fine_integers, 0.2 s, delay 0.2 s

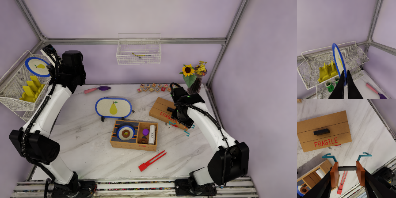R 281 -256 194, 23 -19 -96, -62 -78 0, 62. L 432 382 441, 43 90 -10, 90 -44 -5, 4. Camera -125 -61 881, 63 -2 -77, -2 -100 0
28114,-25617,19357,28438,-9895,4302,6187,43229,38232,44055,-16377,-9718,-14331,381

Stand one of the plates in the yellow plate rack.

28113,-25612,19356,28441,-9896,4299,6088,43587,37891,43771,-16460,-9576,-14241,0
